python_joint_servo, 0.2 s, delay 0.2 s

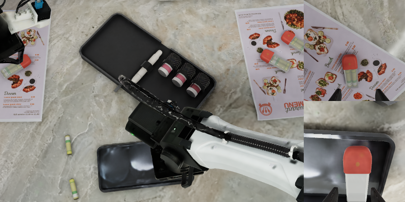R joints 56 102 61 -48 2 46, 173 -60 32, 2 0 -100, 17 -99 1, 39. L joints 0 120 100 -68 4 58, 413 294 86, 2 -8 -100, -85 -52 2, 41. Camera 3 -4 850, 36 0 -93, 0 -100 0
right.servo_j([0.981, 1.774, 1.060, -0.845, 0.028, 0.801])
right.gripper.move(0.039)
left.servo_j([0.007, 2.100, 1.748, -1.180, 0.078, 1.012])
left.gripper.move(0.041)

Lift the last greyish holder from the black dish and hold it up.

right.servo_j([0.976, 1.795, 1.017, -0.778, 0.026, 0.797])
right.gripper.move(0.038)
left.gripper.move(0.042)
